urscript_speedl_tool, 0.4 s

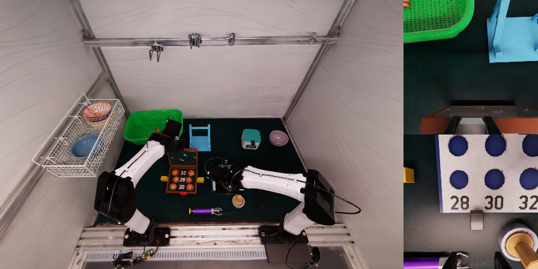R 106 770 314, -1 97 25, 100 1 0, 37. L -139 693 511, 3 84 55, 100 0 -4, 22. Camera 874, -1 76 65, 100 1 0

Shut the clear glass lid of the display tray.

speedl(in_tool([0.000, 0.000, 0.000, 0.00, 0.00, 0.00]), a=5) # right
rq_move(151) # right
speedl(in_tool([-0.117, -0.004, -0.063, 0.01, 0.13, -0.02]), a=5) # left
rq_move(201) # left
